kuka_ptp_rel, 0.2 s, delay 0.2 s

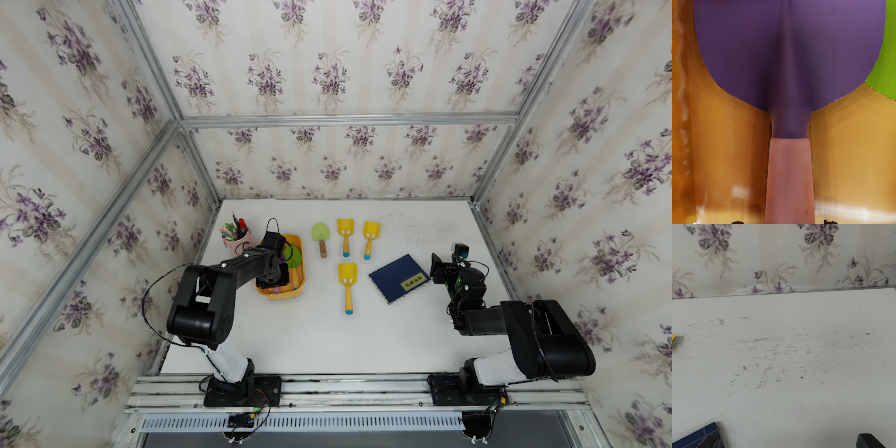R joints 1 85 13 59 2 3, 362 -300 122, 97 -2 -22, -3 -100 -5, 59. L joints -11 98 54 -32 -5 -20, 328 260 29, 25 6 -97, 17 -99 -1, 33. Camera -129 47 877, 64 0 -76, 0 -100 -1

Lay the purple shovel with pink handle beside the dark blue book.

R: GRIP(59.8)
L: PTP_REL {A1 0.01, A2 0.08, A3 0.05, A4 0.02, A5 -0.02, A6 0.00}
L: GRIP(33.4)
